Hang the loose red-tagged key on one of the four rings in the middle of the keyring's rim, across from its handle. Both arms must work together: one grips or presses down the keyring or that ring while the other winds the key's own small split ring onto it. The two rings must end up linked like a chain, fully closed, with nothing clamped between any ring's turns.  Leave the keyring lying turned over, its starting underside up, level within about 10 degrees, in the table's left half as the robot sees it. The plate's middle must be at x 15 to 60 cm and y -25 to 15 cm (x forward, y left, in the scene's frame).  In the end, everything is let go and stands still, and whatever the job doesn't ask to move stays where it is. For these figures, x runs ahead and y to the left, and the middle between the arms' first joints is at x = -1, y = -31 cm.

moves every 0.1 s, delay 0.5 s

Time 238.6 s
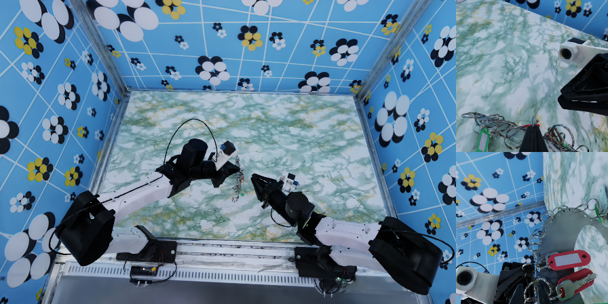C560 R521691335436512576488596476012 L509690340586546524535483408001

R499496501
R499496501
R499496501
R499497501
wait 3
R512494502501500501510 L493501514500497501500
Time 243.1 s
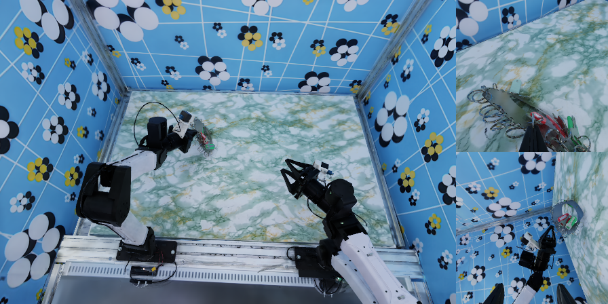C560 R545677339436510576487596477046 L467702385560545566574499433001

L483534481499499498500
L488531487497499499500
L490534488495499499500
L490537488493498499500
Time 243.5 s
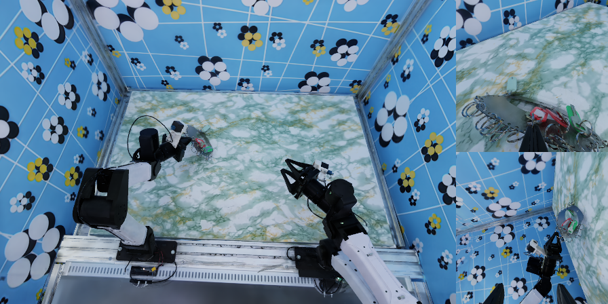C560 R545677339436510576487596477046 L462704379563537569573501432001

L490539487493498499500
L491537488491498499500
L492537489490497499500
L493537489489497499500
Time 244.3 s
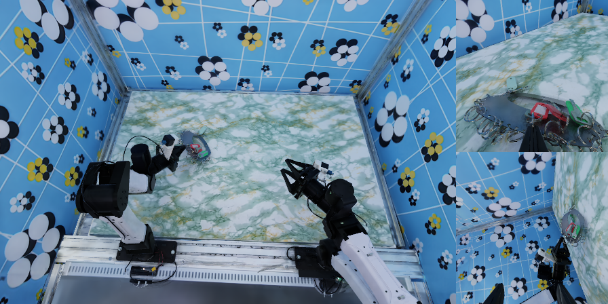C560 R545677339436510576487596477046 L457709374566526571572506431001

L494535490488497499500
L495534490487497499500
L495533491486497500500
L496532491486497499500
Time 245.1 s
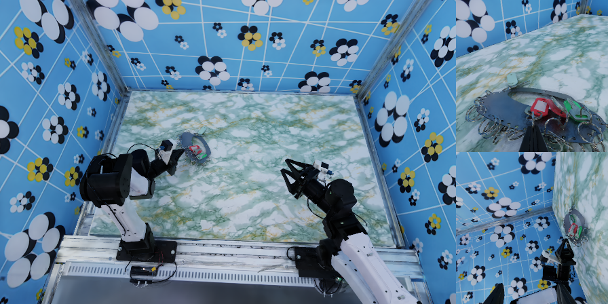C560 R545677339436510576487596477046 L455713373566522572572508431001

L498520494490498500500
L499515496492498500500
L500510497495499500500
L500505499
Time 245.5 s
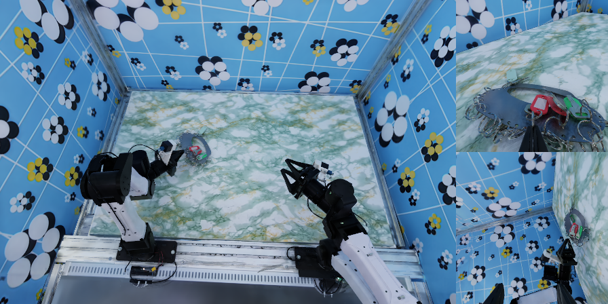C560 R545677339436510576487596477046 L454716372566525571573504431001

hold
hold
L501497501
L501496501
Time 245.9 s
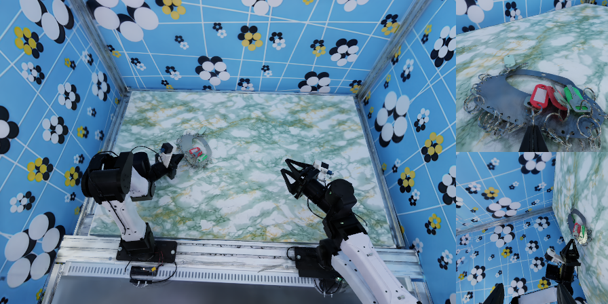C560 R545677339436510576487596477046 L454720371564531570574499433001

L500496502
L500496502
L500496501
L500496501
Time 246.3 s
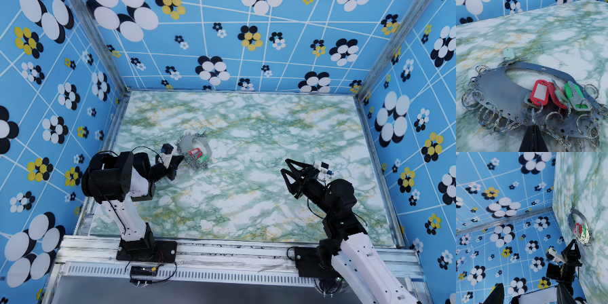C560 R545677339436510576487596477046 L454721370564532570574498433001

L500496502
L500496502
L500496501
L500496501
L500496502
L500496502
L500496502
L500496502501500500509
L500497501501500500509
L500497501501500500507
L500497501
L501496501
L500497501
L500497501
L500497501
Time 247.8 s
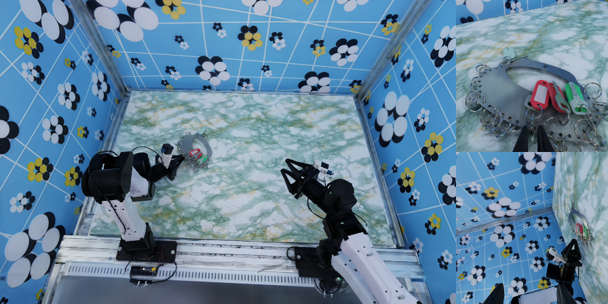C560 R545677339436510576487596477046 L454722370564532570574498433009

L501497501
L500497501
L500498501
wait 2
L496497496
L492493492
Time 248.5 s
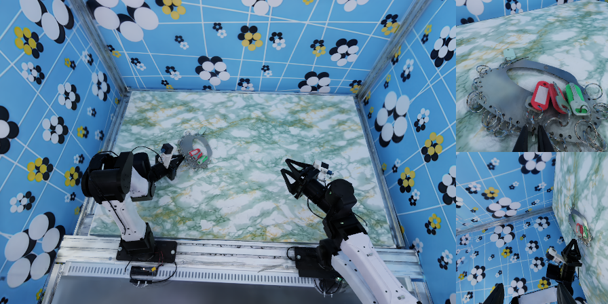C560 R545677339436510576487596477046 L454721370564532570574499433009

L491489487499500501500
L490488483497500501500
L492484482492499503512
L493483481488497504512
L494480481483494507519
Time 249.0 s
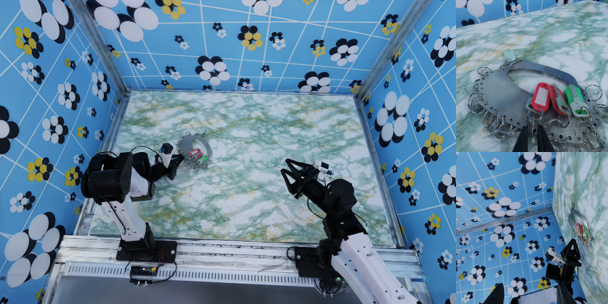C560 R545677339436510576487596477046 L453719371563531571575500434009

L491481484478491508513
L489483484474489509519
L489488482472488510513
L492505481475491507507
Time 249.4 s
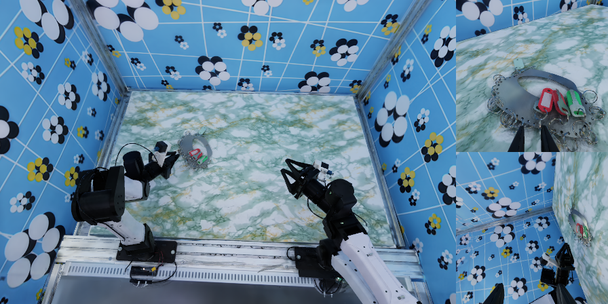C560 R545677339436510576487596477046 L450709367560532573576503436020

L495518483479494504500
L496525487484496502500
L498518492490498502500
L499510497494499501500
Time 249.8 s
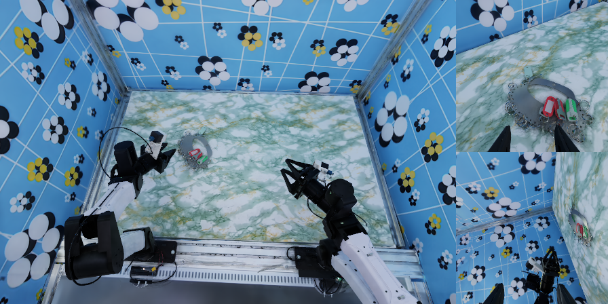C560 R545677339436510576487596477046 L446693366550543575582505443045

L500507499496500501500
L500504500
hold
L500498502
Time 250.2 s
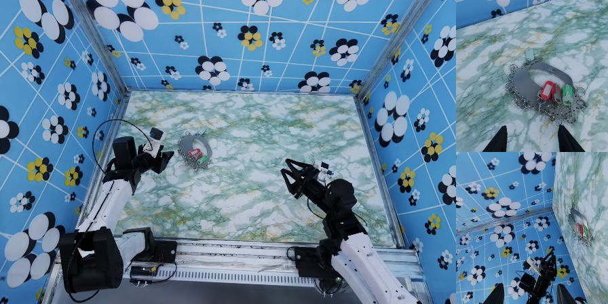C560 R545677339436510576487596477046 L445696362544556570585500447045

L500497502
hold
hold
hold
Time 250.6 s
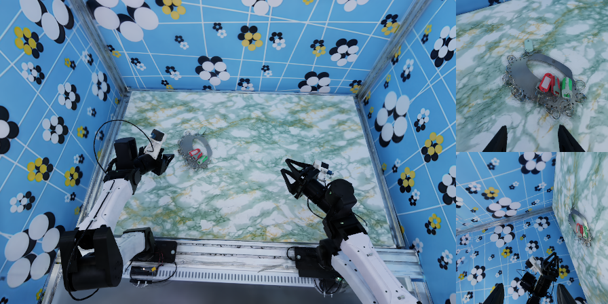C560 R545677339436510576487596477046 L445698362543559568585499447045

hold
hold
hold
hold
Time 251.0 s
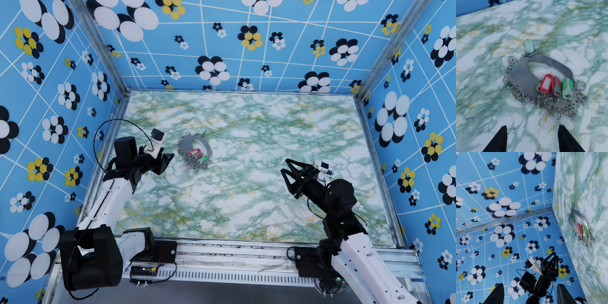C560 R545677339436510576487596477046 L445698362543559569585499447045

hold
hold
hold
hold
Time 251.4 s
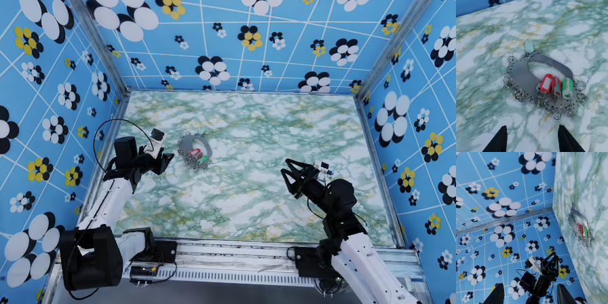C560 R545677339436510576487596477046 L445698362543559568585499447045

hold
hold
hold
hold
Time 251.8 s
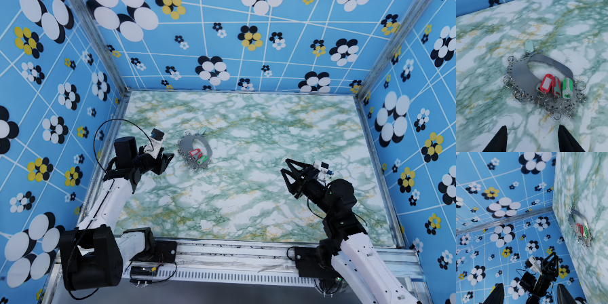C560 R545677339436510576487596477046 L445698362543559568585499447045

done
